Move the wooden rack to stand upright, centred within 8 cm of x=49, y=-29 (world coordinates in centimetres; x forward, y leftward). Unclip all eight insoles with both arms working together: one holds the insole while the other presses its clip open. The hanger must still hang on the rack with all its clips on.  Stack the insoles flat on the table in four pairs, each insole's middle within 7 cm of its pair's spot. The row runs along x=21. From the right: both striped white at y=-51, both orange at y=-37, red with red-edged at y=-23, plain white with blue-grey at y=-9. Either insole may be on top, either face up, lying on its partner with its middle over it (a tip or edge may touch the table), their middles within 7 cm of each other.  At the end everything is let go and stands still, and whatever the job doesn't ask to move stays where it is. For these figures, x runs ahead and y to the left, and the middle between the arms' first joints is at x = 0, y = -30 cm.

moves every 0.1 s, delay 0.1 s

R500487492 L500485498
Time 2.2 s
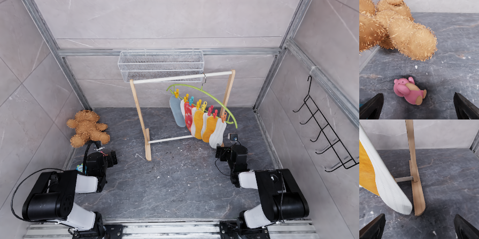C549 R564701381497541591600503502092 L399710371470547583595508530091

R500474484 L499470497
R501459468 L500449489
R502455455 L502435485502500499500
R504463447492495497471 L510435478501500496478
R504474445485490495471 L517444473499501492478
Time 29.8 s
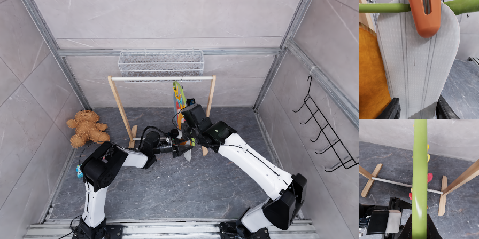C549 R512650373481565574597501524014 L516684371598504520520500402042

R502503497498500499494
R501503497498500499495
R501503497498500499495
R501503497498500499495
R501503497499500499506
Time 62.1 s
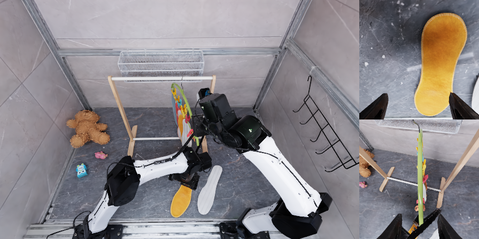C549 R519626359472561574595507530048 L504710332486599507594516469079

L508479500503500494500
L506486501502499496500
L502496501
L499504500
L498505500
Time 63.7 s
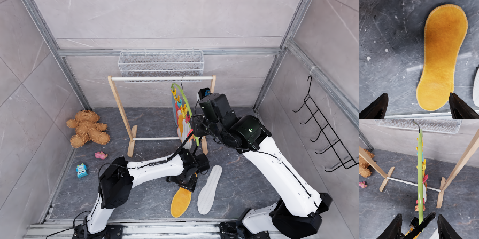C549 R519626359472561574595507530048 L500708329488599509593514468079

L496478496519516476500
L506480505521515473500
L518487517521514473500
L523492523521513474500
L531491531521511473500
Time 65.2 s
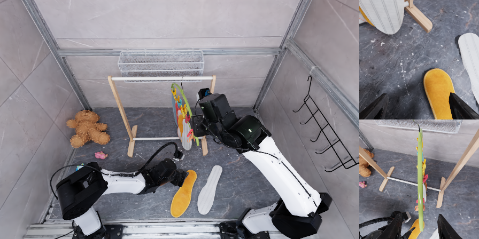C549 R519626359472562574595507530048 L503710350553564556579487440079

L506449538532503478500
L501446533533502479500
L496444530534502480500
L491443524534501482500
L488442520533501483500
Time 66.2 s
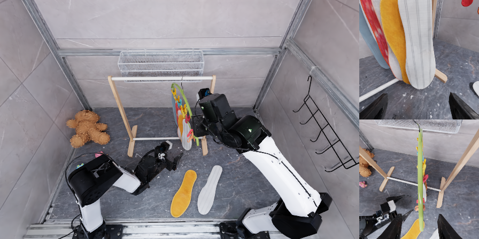C549 R519626359472562574595507530048 L497692368562513577578498437079

L500480499509502495500
L500482499508502496500
L500483499507501496500
L500485500506501496500
L500488500505501497500
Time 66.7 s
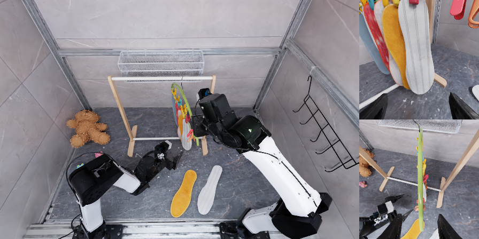C549 R519626359472562574595507530048 L497690368564508577577499436079

L500491500503501497500
L500496500
hold
hold
hold
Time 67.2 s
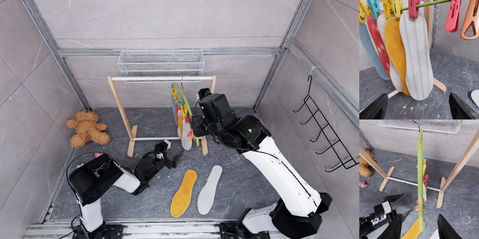C549 R519626359472562574595507530048 L497687368565503576576500435079

hold
R506499503503497502500 L503498506499500498500
R512498505505493504500 L508494511499501496500
R521495509509488508500 L515488520500502493500
R525485512514483512500 L521479527500503490500
R517483517517479515500 L524476530500504489500
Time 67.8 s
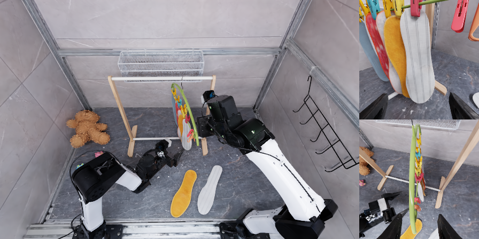C549 R525631362468561573594510533048 L499686372565501576576497435079

R506483521519475516500 L524478529499504489500
R489492528519473516500 L522486524498504492500
R480498532519473515500 L520493520497504494500
R477493522517477512500 L514497513497503497500
R475496521517480511500 L513497512497502498500
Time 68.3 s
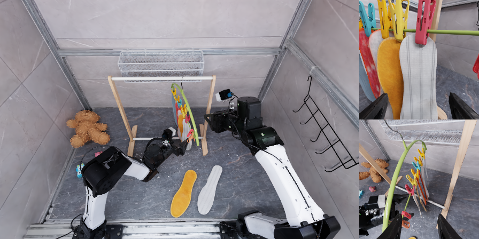C549 R531635373445543571583521552048 L506679382567492574573489432079

R476498520518482511500 L513497513
R480501518516485509500 L513497513
R483505515514487508500 L512499512
R486502510514488508500 L509500509
R488501506513489508500 L508500508
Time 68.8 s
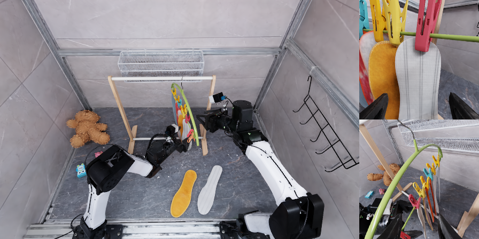C549 R524642381429528564570522568048 L510679385568491573572488432079

R490501506512491507500 L508499507
R492498505510492506500 L507498507
R494498502508493505500 L506499505
R496497500507494504500 L505499504
R497499499506495503500 L505499504
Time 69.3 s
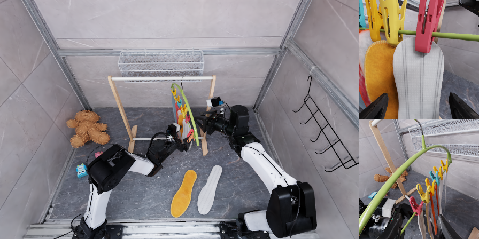C549 R521646383421517559562519576048 L511679387568492573572488432079

R498502499505496503500 L505498504
R498504500504496503500 L504498504
R499505500503496503500 L503498503
R499502500502497502500 L502500501499500500495
R500498499502498502500 L501501500499500500495
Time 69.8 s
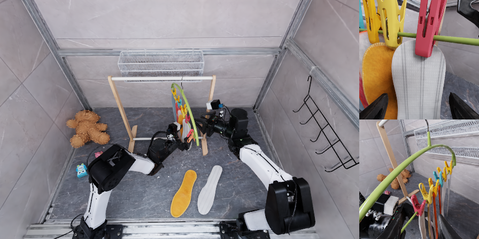C549 R520649382418513556558517580048 L512678388568492573572487432078

R500497499 L501500500500500500492
R500498499 L501499500500500500492
R501499500 L501499500501500500492
L500499500501500500492
L500499499500500500492
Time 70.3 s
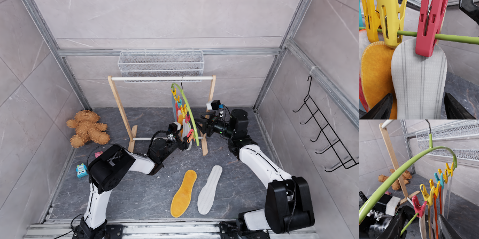C549 R519648382417511556557516581048 L512679388568493573572487432065

L500499499500500500492
L500499499500500500492
L500499499501500500492
L500499499500500500492
L500499500500500500492
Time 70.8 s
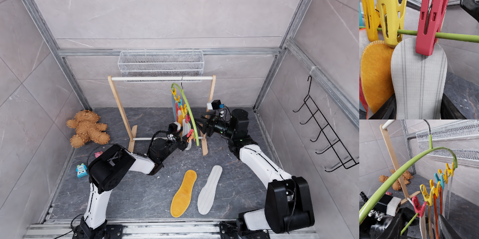C549 R520648382417510555556517581048 L512679388568493573572487432052

L500499500500500500492
L499499500500500500495
L500499500500500500495
L500499500500500500506
hold
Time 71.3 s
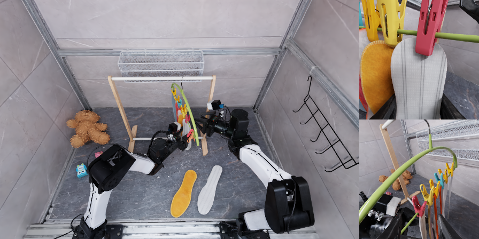C549 R520648382417510555556517581048 L512679388568493573572487432051

hold
hold
R494505503496499499500
R488509506493499499500
R483509509493499499500
R482502510496499499500
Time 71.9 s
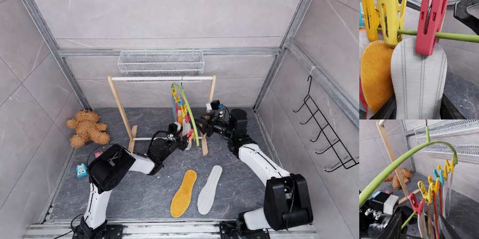C549 R519651384417513554556520580048 L512679388568493573572487432051

R483496509
R489492507
R490492506
R490491506
R488491506
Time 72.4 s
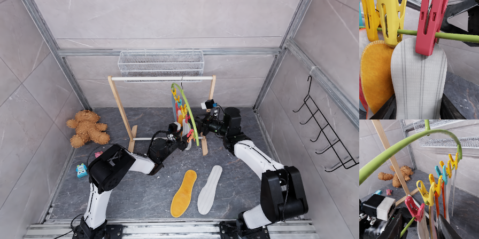C549 R515654386417516553555522580048 L512679388568493573572487432051

R488491507
R489491506
R491489505
R493488503
R494487502503501501495
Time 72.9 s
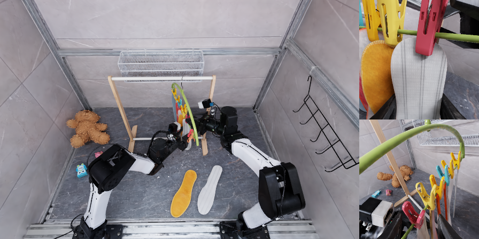C549 R512655388417517553556523580048 L512679388568493573572487432051

R495488502503500501495
R495488502503500501491
R495488502503500501491
R496489501503500501491
R497492501502500500491
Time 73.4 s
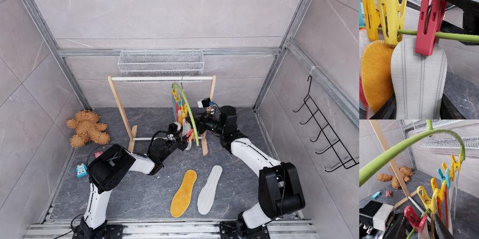C549 R511653388417516553556522580035 L512679388568493573572487432051

R499497501501500500491
R500499501500500500495
hold
L500498499
L500498499
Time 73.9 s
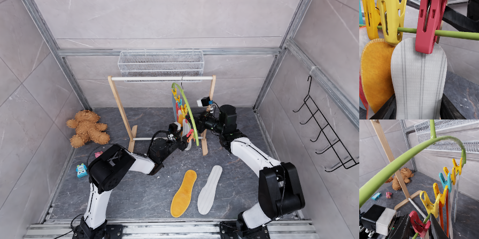C549 R511652388417515553555521580026 L512679388568494573572487432051

R501500500500500500495 L500497499
R501499501500500500495 L499497500
R501500501500500500491 L499497500
R502500501500501500491 L499497500
R502501501499501500491 L499497500
R502501501499500500491 L499497499
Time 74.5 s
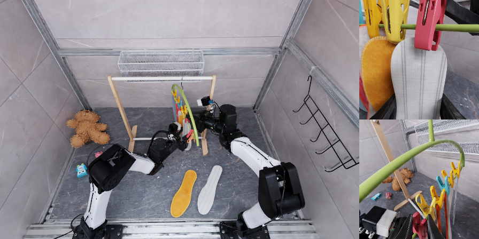C549 R511651388417514553555521581019 L512680388568495573572487432051

R501501500499500500492 L500497499
R501502500499500500492 L500497499
R501503500499500499495 L499497500
R502503500499500499495 L499497500
R502503500499500499506 L499497499
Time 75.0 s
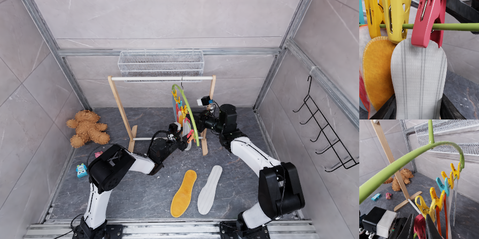C549 R511651388417514553555521581016 L512680388568495573572487432051

R501503500 L500497499
R500503499 L500497499
R500503499
R500502499
R500502499
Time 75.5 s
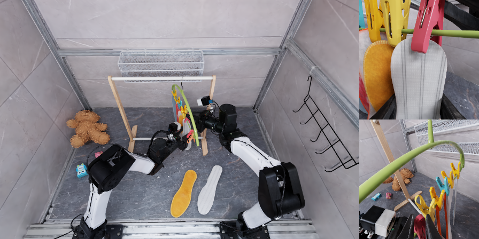C549 R511651388417515553555521581016 L512679388568493573572487432051

R500502499
R500502499
R500503499
R500502499
R500502499
R500502499
R500502499
R499502499 L497503498497500504500
R500502499 L495505496494500507500
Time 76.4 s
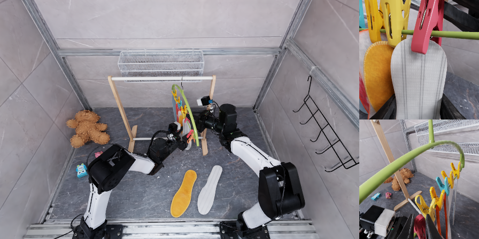C549 R511651388417515553555521581016 L512679388568493573572487432051

R500502499 L492508493488500513500
R500502499 L491512491484500518500
R500501500 L489518489481500521500
L487522488479500523500
R501499501 L485526486478500524500
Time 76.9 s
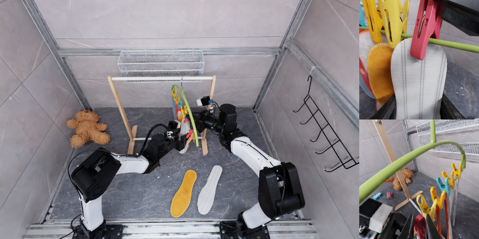C549 R510651388416515552554521582016 L509677384568513572574487433051

R502498502 L483528485477500525500
R502497502 L480526480476500525500
R502496502 L477523475476500526500
R501496501 L475522468476499526500
R501496501 L473521464476499526500
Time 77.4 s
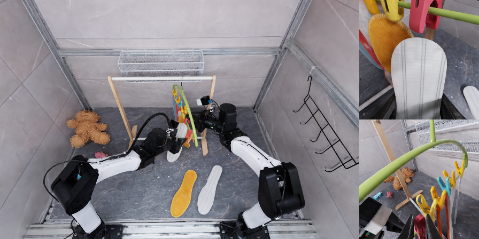C549 R510651388416516552555522581016 L502680377561545565576490436051

R501496501501501501532 L476526459478497524500
R501496501501501501532 L480531454480496521500
R501494501502501501518 L483532453482494519500
R501492501503501501500 L486532455485492515500
R501492501503501501500 L486532457487490513500
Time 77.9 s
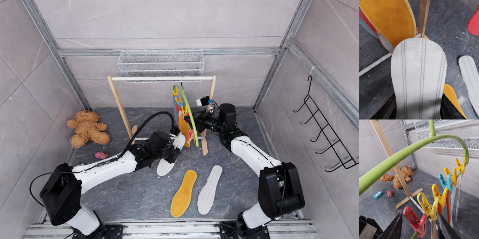C549 R510652388416518552555523580047 L498685361549569553578493438051

R500492501503501501500 L486534457488489512500
R500492501503501501500 L486529468490490510500
R506491496503500501500 L486527469491490510500
R512491492 L486527467492489510500
R516491488 L486528462492489510500
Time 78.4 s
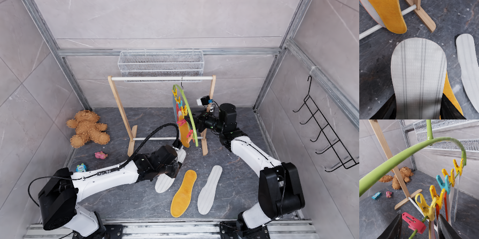C549 R511651388417517554556522580048 L497693346539579548583493444051

R514495487 L488525467493491509500
R513498485498496499500 L490526470492489510500
R515501485496495497500 L493526470492488510500
R519502484494494495500 L496530466491488512500
R513501485495494496500 L497528473492490511500
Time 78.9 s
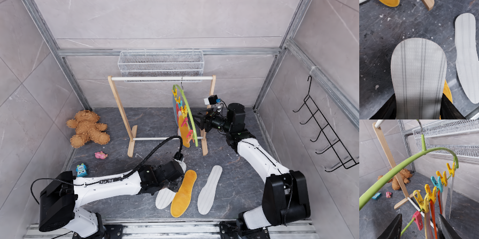C549 R519648386418516555557522579048 L498699332532584544587493450051

R508497487496493496500 L508524487492490511500
R505496487497492496500 L520518498492491509500
R506495489496492496500 L532516501492491508500
R505497490497494497500 L520517499493494508500
R501501491497495498500 L519518499492496509500
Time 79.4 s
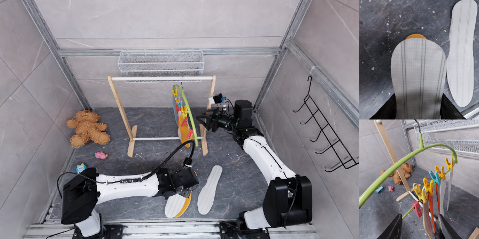C549 R523646384416522551555522581048 L509704328526589539590492458051

R498504492497496499500 L521517502492497509500
R498502493498496500500 L531516507491497508500
R498500494499496500500 L522517505492498508500
R499500495499497500500 L519519504491498509500
R499499496 L520520503491498510500
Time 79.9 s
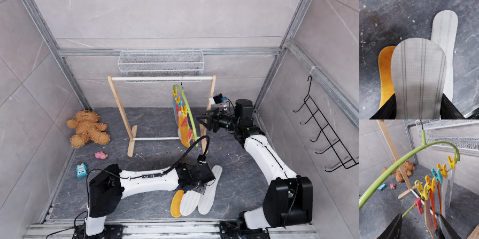C549 R523647383415524548553523582048 L523704330525591533591489460051

R500498498 L527520507491498509500
R500498499 L517522505492498509500
R500498500 L513525505491498511500
L511526505490497511500
L515525507491497510500
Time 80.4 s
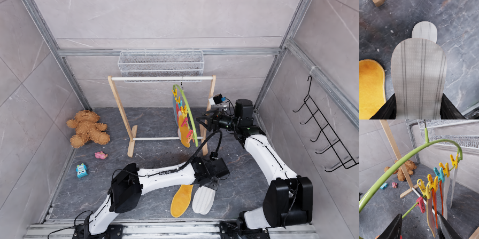C549 R523647382415524546551523583048 L538705334526592528591486461051

L504527503492498511500
L495532500492498513500
L490535499493498514500
L490536501494498513500
L487534500494498512500
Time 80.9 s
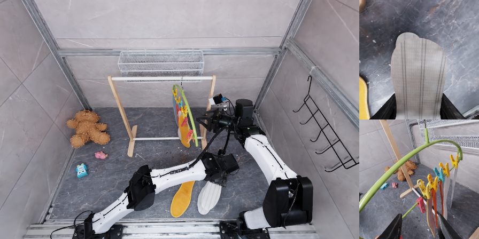C549 R523647382415524546551523583048 L547707336525594524591485462051

L484533500495498512500
L485531500496498511500
L487530500496498510500
L487531500496498510500
L487532501496498510500
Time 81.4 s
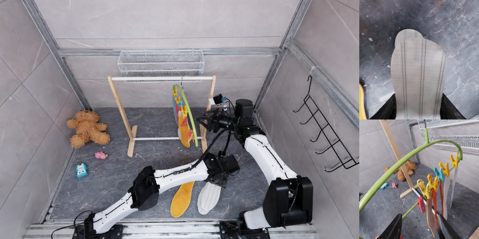C549 R523647382415524546551523583048 L546711337522595522592488462051

L486531501497498509500
L487527500497498509500
L487525500497498508500
L487524500497498508500
L487524500497498508500
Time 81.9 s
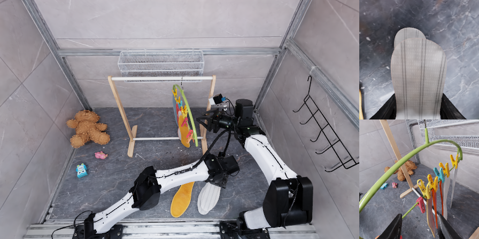C549 R523647382415524546551523583048 L546713337521595522592488463051

L486525500497498509500
L487523500497499508500
L489518499498499507500
L493507499499499504500
L498498499
L500496500
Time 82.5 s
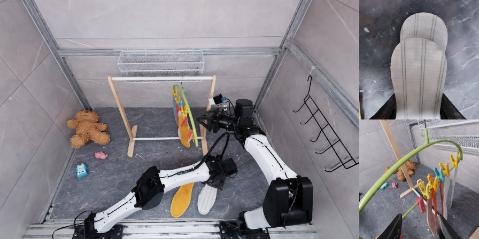C549 R523647382415524546551523583048 L543720337513597519593494465051

L502495501
L503496501
L502496501
L502498500
L500500500
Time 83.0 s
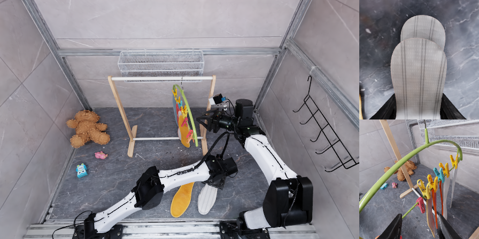C549 R523647382415524547551523583048 L543719337514597520593494465051

hold
L501498500501501500523
L500498499501501500523
L500489498501501499529
L500481497501501498515
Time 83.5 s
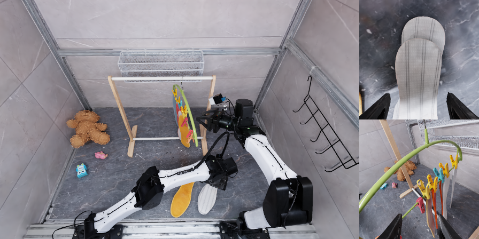C549 R523647382415524547552523583048 L543719337514597520593494465077

L500470496501501496508
L500458496501501495500
L501449496501501493500
L502442495502501492500
L503450496502501492500
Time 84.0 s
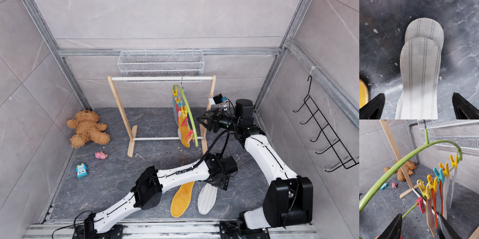C549 R523647382415524547552523583048 L542715337514597520593494465088

L502462496501501494500
L501474495500501496500
L501481495500501497500
L502482495500501496500
L503482496500501496500
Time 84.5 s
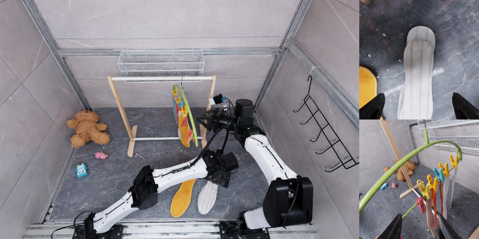C549 R523647382415524547552523583048 L542708337516596521593492465088

L503483496500501496500
L502486497500501497500
L502492497
L501498498
L500503499
